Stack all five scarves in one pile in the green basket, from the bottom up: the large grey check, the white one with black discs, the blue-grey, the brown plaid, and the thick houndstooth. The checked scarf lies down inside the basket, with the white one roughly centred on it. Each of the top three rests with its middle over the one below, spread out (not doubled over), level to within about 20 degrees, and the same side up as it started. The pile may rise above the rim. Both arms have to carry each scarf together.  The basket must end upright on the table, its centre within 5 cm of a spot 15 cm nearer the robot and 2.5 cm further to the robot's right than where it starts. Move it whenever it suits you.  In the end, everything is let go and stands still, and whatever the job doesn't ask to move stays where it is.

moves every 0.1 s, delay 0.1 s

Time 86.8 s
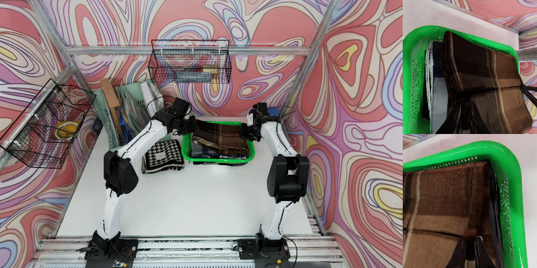C551 R551687402475586543594533489009 L493677406543578546588452499009

R500495504509497501492 L496527503502502515492
R499492503508497501492 L497521503502502512492
R499492502507497501492 L498519503502503510492
R499491501507497501492 L499516503503503509492
R499492500506497501492 L499515503503503509492
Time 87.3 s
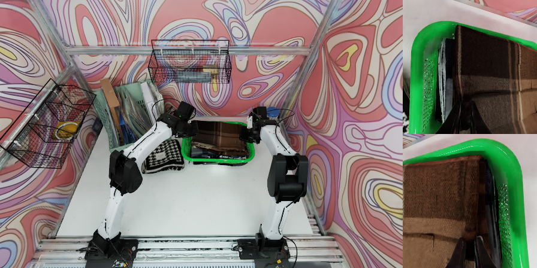C551 R552691403475585546594533490009 L491683406533582546593463499009

R499493500505498501492 L500516502502502510492
R498493499505497502492 L499519502501502510492
R498493499505497502492 L499517502501502509491
R497492498504498502492 L500513502501502506492
R496489498504498502492 L501509503502502505492
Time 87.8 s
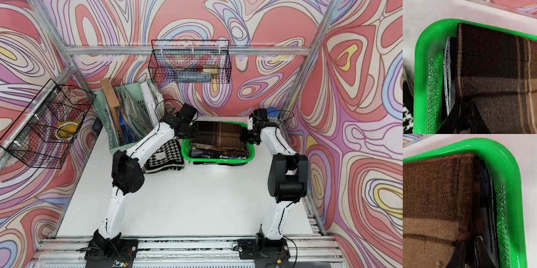C551 R553693403475585547594533491009 L491686406527584546596471498009

R496488498504498502492 L501507503502502504492
R496488498504498502492 L501508503501502503492
R496488498504498502492 L501508503501501503492
R496489498503498502492 L501507502
R496490498502498502492 L501504502
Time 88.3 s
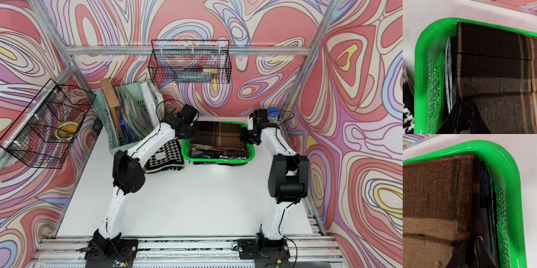C551 R553691404475583549594533492009 L491688406526585546596473496009

R497495497 L501501502
R498499497 L501500502
R499501497 L500500503
R499502497 L500500503
R500502497 L500499503
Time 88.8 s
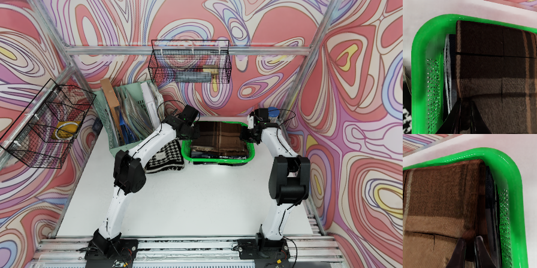C551 R552689404473582550593535494009 L491689406525585546596474496009

R500502497 L500498503
R500502497 L500498503
R500502498 L500498502
R500502498 L500498502
R500502498 L500498502
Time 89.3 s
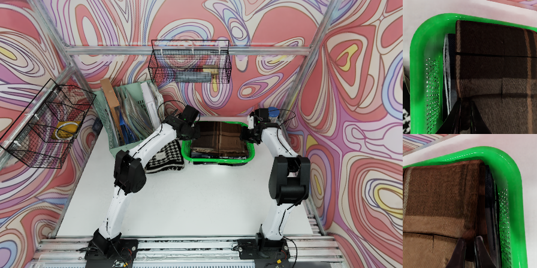C551 R552689403473582550594535494009 L492689406525585546596474495009

L501498502
L501498502
L501498501
L500498501
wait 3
R499500500500500500520 L500499501500500500519
R499500500500500500520 L500499501500500500519
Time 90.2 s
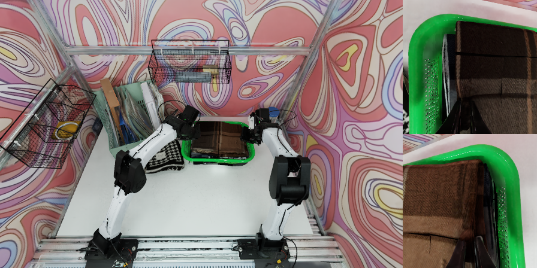C551 R553690403473583549594534494011 L492688406526585546596473495012

R500499501500501500516 L500500500500500500516
R501498504 L497505496
R503497505502503499500 L495508494496500502500
R503497505502503499500 L495509494496500502500
R504484502502503499500 L494495491496500502500
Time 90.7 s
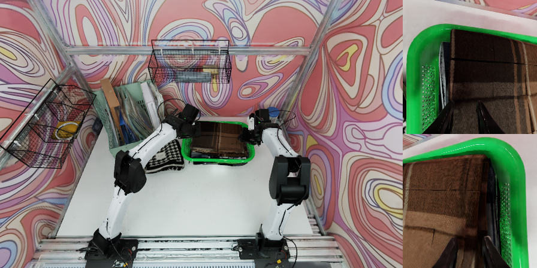C551 R552690402471583547593535495027 L493686407528583549596471494027

R506470499502503499500 L493481489496500501500
R506457498 L494468490497500492500
R506448500502502499500 L497460493498500483500
R495451498501501500500 L490466491498499479500
R485460494499501501500 L485462492500497475500
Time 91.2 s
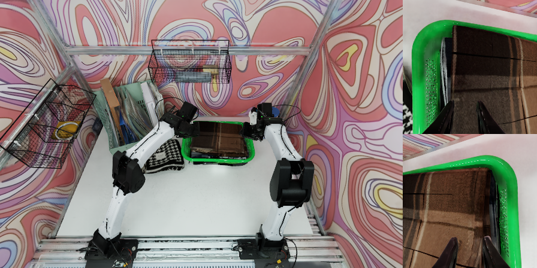C551 R552676403471581551593535496027 L491683404532584544594466496027

R485479491497501501500 L491461496503498479500
R476489490498500503505 L492465498506497484505
R471493491499501504505 L490475498507498490505
R463492492500501505500 L482489491505497494500
R472495495501501504500 L485486496505497495500
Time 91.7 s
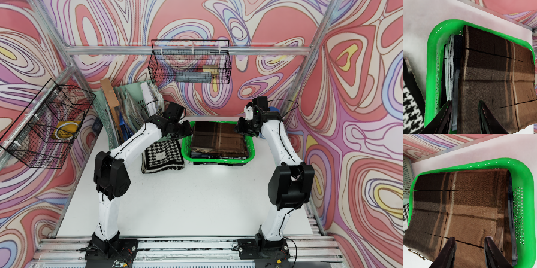C551 R540670398466581548592539499032 L483681401540580545589455501031

R472496497501502504500 L482483498507496496500
R472497497502502504500 L481482499508496496500
R465496496502502505500 L475486495507495498500
R472495498503502504500 L480483499507496498500
R472494499503502505500 L479484500508496498500
